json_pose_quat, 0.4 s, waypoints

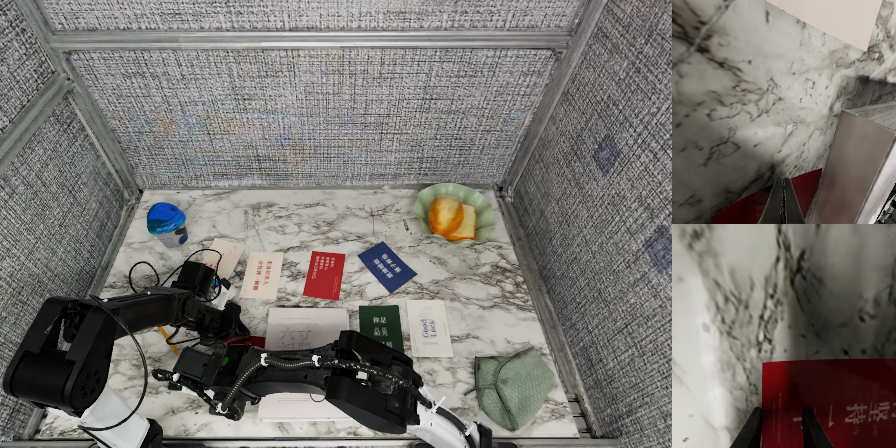R 135 176 17, 19 26 -95, 98 -8 17, 29. L 266 164 14, 10 -55 -83, 14 -82 56, 0. Camera -124 -53 888, 64 0 -77, 0 -100 0
{"right": {"position": [0.135, 0.176, 0.017], "rotation": [0.030, -0.719, -0.676, -0.160], "gripper": 0.029}, "left": {"position": [0.266, 0.164, 0.014], "rotation": [0.292, 0.952, 0.081, 0.027], "gripper": 0.000}}

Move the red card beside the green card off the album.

{"right": {"position": [0.149, 0.171, 0.037], "rotation": [-0.049, -0.707, -0.672, -0.215], "gripper": 0.028}, "left": {"position": [0.261, 0.169, 0.008], "rotation": [0.273, 0.958, 0.084, 0.020]}}
